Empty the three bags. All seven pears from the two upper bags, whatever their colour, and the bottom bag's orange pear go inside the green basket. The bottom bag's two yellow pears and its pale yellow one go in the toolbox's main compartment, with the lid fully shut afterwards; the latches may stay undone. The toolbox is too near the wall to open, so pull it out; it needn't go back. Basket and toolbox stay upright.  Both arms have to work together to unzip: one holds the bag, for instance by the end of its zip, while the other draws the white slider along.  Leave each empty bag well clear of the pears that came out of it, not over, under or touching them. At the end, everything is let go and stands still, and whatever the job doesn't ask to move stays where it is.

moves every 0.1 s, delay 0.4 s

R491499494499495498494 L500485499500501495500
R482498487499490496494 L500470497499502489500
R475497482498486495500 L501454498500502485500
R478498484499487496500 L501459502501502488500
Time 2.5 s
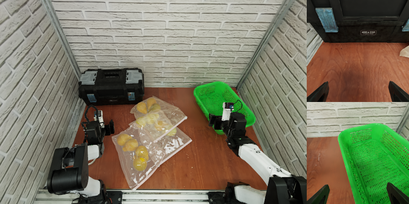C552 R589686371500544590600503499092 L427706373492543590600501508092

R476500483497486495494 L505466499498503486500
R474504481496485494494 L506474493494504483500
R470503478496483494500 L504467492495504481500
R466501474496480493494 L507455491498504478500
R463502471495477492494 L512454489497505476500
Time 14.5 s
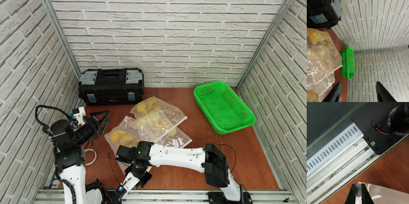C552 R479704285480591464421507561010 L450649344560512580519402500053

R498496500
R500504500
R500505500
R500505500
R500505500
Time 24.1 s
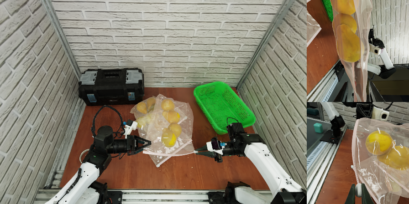C552 R547678315405531502495480598010 L496668320599510512512402486030

R500491499496502505491 L495505513499492502490
R500491499496502505491 L495505513499492502490
R500492499496501505491 L495505513499492502490
R500492499496501505491 L495505513499492502490
R500492499496501505491 L495505513499492502490
R500492499495502505491 L495505513499492502490
R500492499495502505491 L495505513499492502490
R500492499496501505491 L495505513499492502527
R500492499496501505491 L495505513499492502527
R499492499496501505491 L496505512499492502520
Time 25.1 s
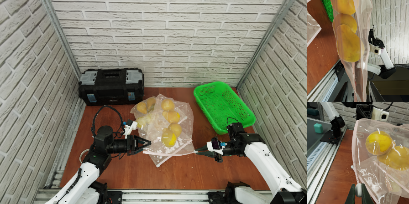C552 R547678315405531502495480598010 L496668320599510512512402486030

R496494496497499504491 L501504504499497501500
R497496497498498502491 L502502501
R498497498 L502501499
R498497498 L489500497
R498497498 L477498494
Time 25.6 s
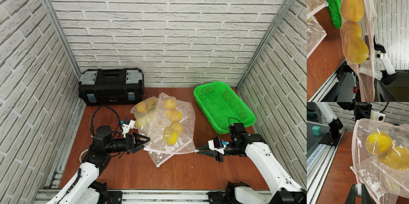C552 R548676316404528504499483598010 L494669324597512519514402488056

R509497510506503500491 L468496493501501502500
R520498522510508498491 L467495491502503504500
R526500527511510496491 L474492488502506504500
R530504528512511494491 L481489491505506507500
R530505527512511492491 L487491493507506510500
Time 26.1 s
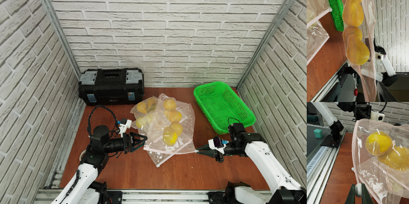C552 R548676315404527502498485599010 L489670325596513524516402488056

R529506524511510492491 L491492495507506510500
R530507526511510491491 L490493498508504512494
R532508529511511490491 L487493501508502513494
R531509528510511490491 L488492502509501513500
R533509530511512490491 L487492505509500514500
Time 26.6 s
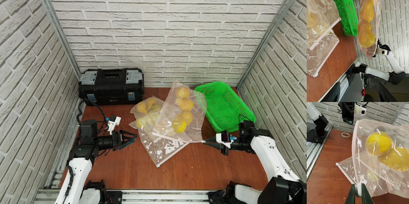C552 R557673326406526521513471595010 L479667327594522527527405483056

R535510532511514489491 L486492506509500515500
R533510530509513490491 L487492506508499513500
R534511531507515489491 L485491508509499514495
R537512532507517489491 L485491509510499515495
R533514527504516490491 L487491509508499513500
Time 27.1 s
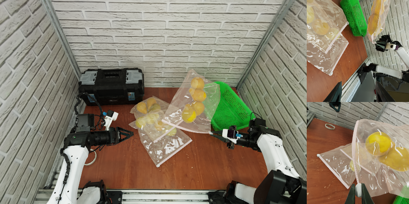C552 R568672336411526538524456587010 L474665330589535529543414473050

R536515529504519489491 L485490510509498514500
R539515532504521488491 L483490511510498516500
R535513527503519489491 L486490510508498512500
R540512530503522488491 L485489512509498514494
R544512532504525487491 L483490513510498516494
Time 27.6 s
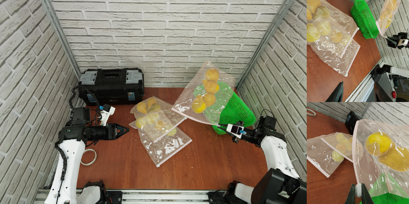C552 R578672346420525554534445576010 L468663334580548536559427465046

R549514534504529486491 L480487516512497519494
R553512535504532485491 L478486518513497520500
R555509536504534484491 L477486518513496521500
R558507536505535484491 L477487519514496521500
R559508535505536485491 L477486520514497522495
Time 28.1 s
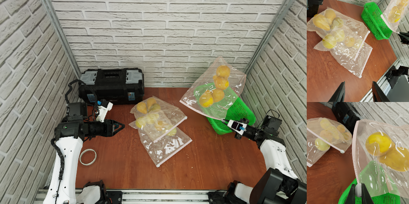C552 R588675354432528568542438567010 L462661339568558545573445459040

R561509535504537486491 L477484522516497522495
R559510533503536485491 L477481524517497522495
R556508531503534484491 L477480524517497522500
R551509525500529482491 L484482519513498516500
R547509521497524481491 L491483514510499510500
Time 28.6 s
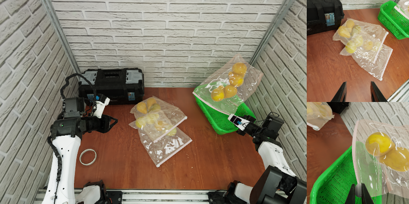C552 R601678364459533585550430551010 L454658345549566557586473458034

R542510517493518478491 L496486509507500505500
R537509514490513476491 L499488507505501502500
R533511510489510476491 L501488506505501500500
R530514506488508477491 L502487505505501500500
R529512504491507479491 L502489504504501500500
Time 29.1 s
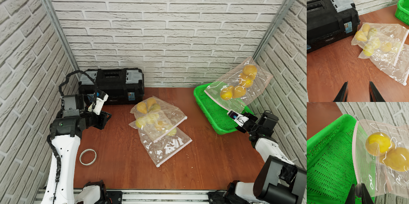C552 R612686373484542589551426544010 L447656350532568566591496459031

R529507504496506481491 L502492503503501499500
R530501505500505482491 L502496501
R530497507503505482491
R531494508504505483491
R533492508506505483491 L502501499
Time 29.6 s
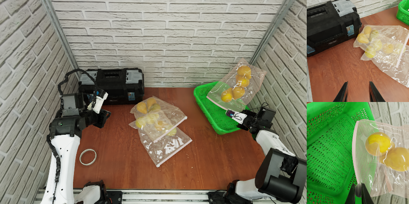C552 R617690375493556583536424554010 L447653351531566568591500459031

R534490509507505483491
R532488510508504483491
R529487510508504483491
R526487509508503484491
R525488508508503484491
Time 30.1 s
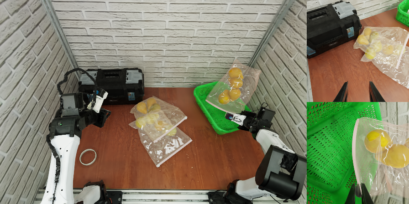C552 R619693376494558581524422557010 L447653352532565569591500458031

R523489507508503485491
R522491506508503485491
R521493505507503486491
R520496504507504486491
R520499502506504487491
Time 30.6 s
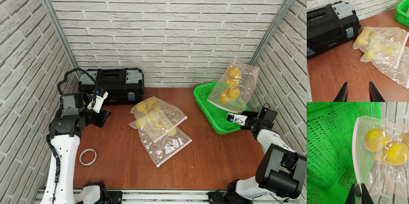C552 R622692377497555584511417555010 L447652352532565569591499458031

R519500501506504487491
R519499501506504487491
R519497502506505489491
R519497502505506491491
R519497502504507493491
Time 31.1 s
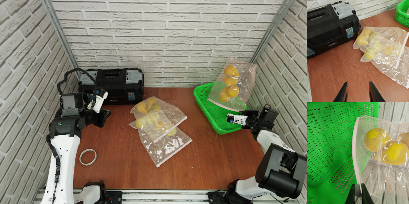C552 R623690378497551586499414551010 L447652352532565569591499458031

R519499501503508494491
R519499500503508495491
R519500500503508495491
R518500500502508496491
R514500501501507497491
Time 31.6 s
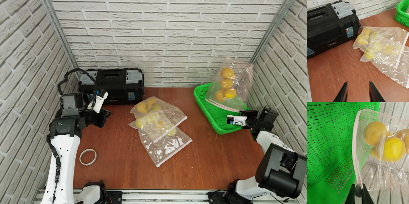C552 R623690378497548588492413548010 L447653352533565569591499458031

R510501500500506498491
R506502499500504499491
R503503498
R501503499
hold
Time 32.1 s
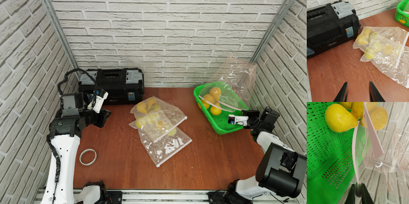C552 R626689379503545589491411545010 L447653352533565569591499458031

hold
hold
hold
hold
hold
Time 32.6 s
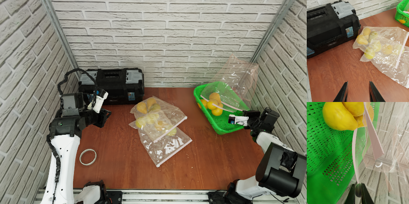C552 R628690378506546589491412546010 L447653352533565569591499458031

hold
hold
hold
R495487498506500505491
R491474495513500509491
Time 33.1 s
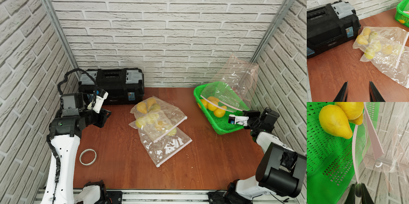C552 R628690378506546589492412546010 L447653351533565569591499458031

R487463493518500512491
R484452492522499513491
R478450491520496514491
R473455488517494514491
R465466483510490515491
R459476479504487515491
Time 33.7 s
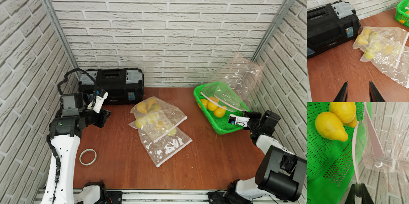C552 R626686376504539592501408539010 L447653351533565569591499458031

R465486483500488512491
R463494481496486513491
R460501478492485514491
R462502479492486512491
R458500477492485512491
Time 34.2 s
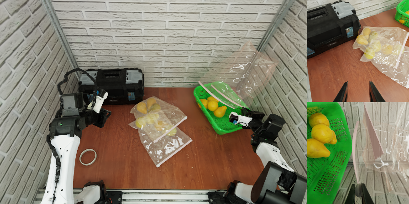C552 R616672371491522597513404523010 L447653351533565569591499458031

R455501476492483513491
R459501478492485512491
R458500477492484512491
R455499475491483513491
R460498477492485512491
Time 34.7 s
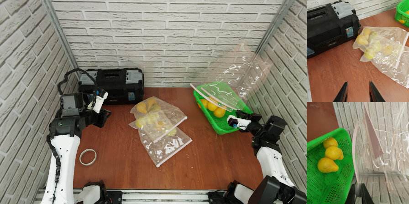C552 R605670365474525593522407531010 L447653351533565569591499458031

R458496476493484512491
R456495475492484512491
R460495477493485511491
R459496475492486510491
R458497475491486510491
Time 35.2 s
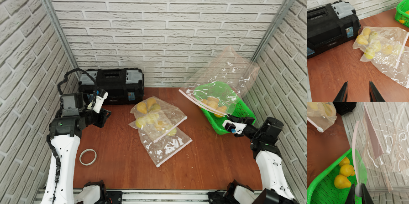C552 R592670357455527585528414542010 L447653351533565569591499458031

R459498476491487509491
R459499475490488508491
R458501475489489507491
R460502475489490506491
R462505477487491505491
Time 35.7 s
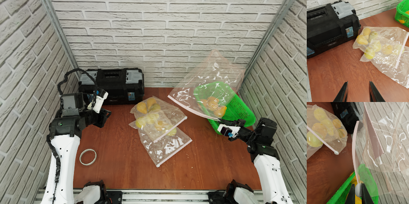C552 R577668350438527574529420553010 L447653351533565569591499458031

R463508478486493504491
R464509479486494503491
R464508479486495501491
R465509481486497500491
R464510481486497499491
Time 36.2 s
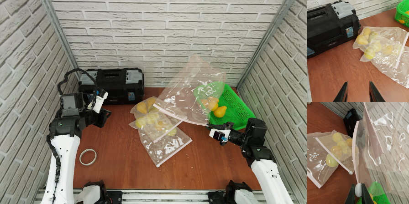C552 R560667342424528559524428565010 L447653351533565569591499458031

R464509483487498498491
R465508485487499497491
R464506487487499497491
R477500494492501498491
R476496494494501498491
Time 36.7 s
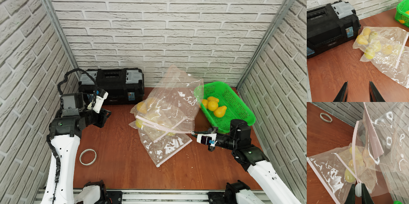C552 R543670332416534542515440579010 L447653351533565569591499458031

R472495492494500499491
R462496486492497499491
R473494492495499500491
R473492494496500500491
R469490493495499500491
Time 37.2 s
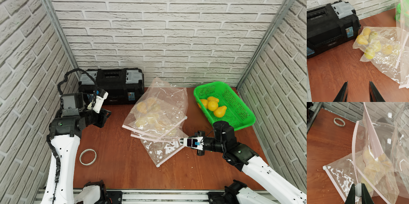C552 R530675326416544530508454588010 L447653351533565569591499458031

R459491488494496500491
R470491493496498501491
R470492492496499502491
R467491490495498502491
R458490486494496502491
